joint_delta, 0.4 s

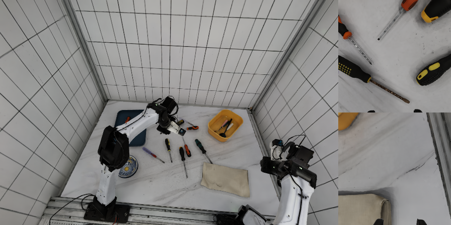R joints -36 56 51 -53 -14 -21, 226 -416 175, 55 -10 -83, -18 -98 -1, 30. L joints -31 119 107 -57 5 87, 412 44 130, 24 -26 -93, -83 44 -34, 34. Camera -107 21 857, 67 4 -74, 8 -100 2

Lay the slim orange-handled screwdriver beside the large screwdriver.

R500500500500500500501 L432592628393476651501
